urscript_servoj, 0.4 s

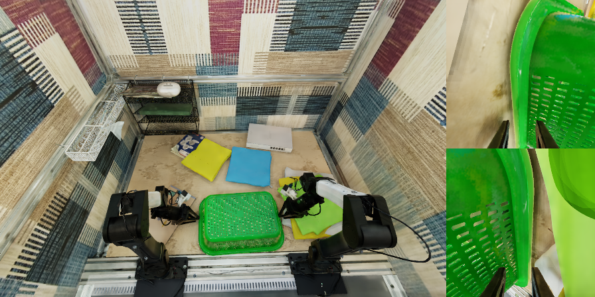R joints -1 86 41 -55 -35 -9, 181 -213 43, -15 57 -80, 1 -81 -58, 28. L joints 6 94 32 -39 54 12, 187 185 28, -3 -82 -58, 1 -58 82, 29. Camera -112 60 890, 63 -1 -77, -3 -100 -1
servoj([-0.0241, 1.5080, 0.7169, -0.9655, -0.6112, -0.1508]) # right
rq_move(176) # right
servoj([0.1034, 1.6335, 0.5599, -0.6790, 0.9418, 0.2112]) # left
rq_move(174) # left

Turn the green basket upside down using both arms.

servoj([-0.0260, 1.5077, 0.7185, -0.9459, -0.6149, -0.1522]) # right
rq_move(172) # right
servoj([0.1003, 1.6326, 0.5595, -0.6766, 0.9320, 0.2008]) # left
rq_move(173) # left
